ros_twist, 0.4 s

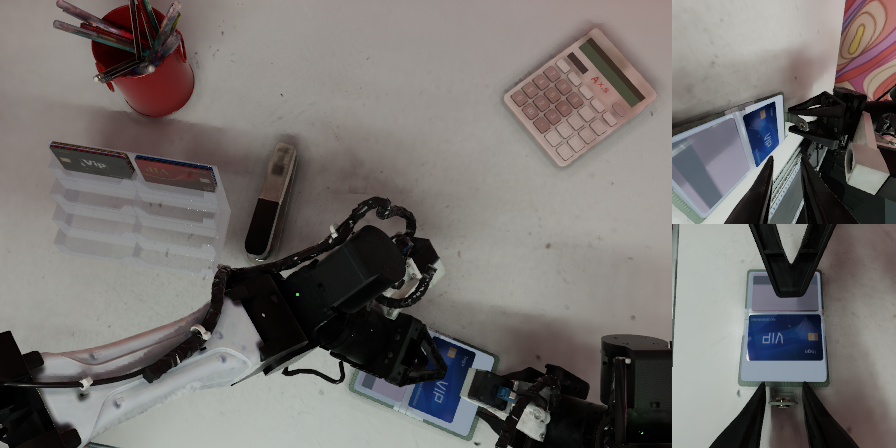R 177 -171 24, 12 61 -78, 98 -21 -1, 37. L 199 -87 71, -16 -76 -63, -16 -61 78, 24. Camera 158 -5 817, 23 6 -97, 18 -98 -1

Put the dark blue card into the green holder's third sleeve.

right_twist: {linear: {x: -0.028, y: -0.107, z: 0.048}, angular: {x: 0.05, y: -0.01, z: -0.32}}
right_gripper: {position: 0.038}
left_twist: {linear: {x: -0.018, y: -0.032, z: 0.000}, angular: {x: 0.63, y: -0.32, z: 0.07}}
left_gripper: {position: 0.052}
